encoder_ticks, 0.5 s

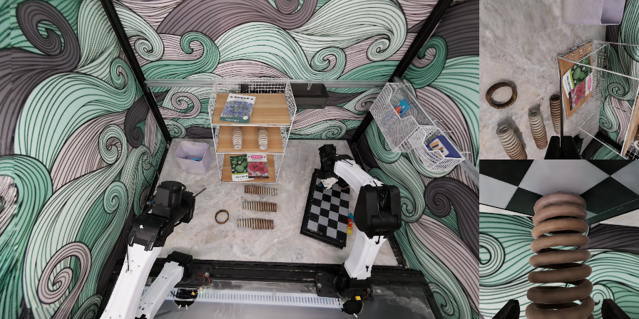R joints 6 116 88 -49 52 -107, 430 -388 128, 23 -76 -60, 96 29 0, 65. L joints -9 41 56 -60 -1 -91, 210 275 246, 70 -9 -71, 70 -9 70, 3. Camera -101 60 897, 61 7 -79, 8 -100 -2
2119,3364,3044,1488,2638,831,65,1949,2518,2688,1360,2037,1012,3

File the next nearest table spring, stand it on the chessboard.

2224,3345,3049,1342,2581,1002,66,1949,2518,2688,1360,2037,1012,0
